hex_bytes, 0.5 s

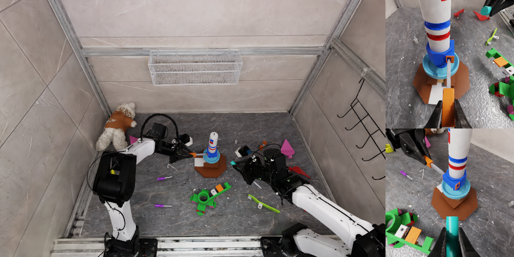R 188 734 406, -63 54 56, 67 0 75, 14. L -14 771 485, 88 47 4, 6 -2 -100, 14. Camera 897, 0 77 64, 100 0 0

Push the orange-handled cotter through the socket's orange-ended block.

8048007FF800800800FFF8167EA82E7FA80981DFFF
